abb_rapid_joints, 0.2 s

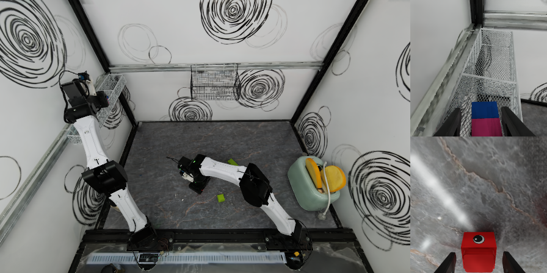R joints 59 136 114 -70 1 1, 235 85 28, -1 -1 -100, 84 -54 0, 50. L joints 30 121 142 -43 16 6, 531 550 403, 91 19 -36, 21 -98 1, 44. Camera -125 55 885, 64 0 -77, -1 -100 -1
T_ROB_R: MoveAbsJ [59.0,135.8,114.1,-69.5,0.6,1.5], vmax, fine, tool0;
T_ROB_R: g_MoveTo 49.6;
T_ROB_L: MoveAbsJ [29.7,120.9,142.1,-43.1,16.3,5.8], vmax, fine, tool0;
T_ROB_L: g_MoveTo 43.6;

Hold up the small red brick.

T_ROB_R: MoveAbsJ [59.1,136.3,113.2,-67.5,0.5,1.1], vmax, fine, tool0;
T_ROB_R: g_MoveTo 50.7;
T_ROB_L: MoveAbsJ [28.9,109.3,128.8,-36.2,13.5,3.6], vmax, fine, tool0;
T_ROB_L: g_MoveTo 44.1;
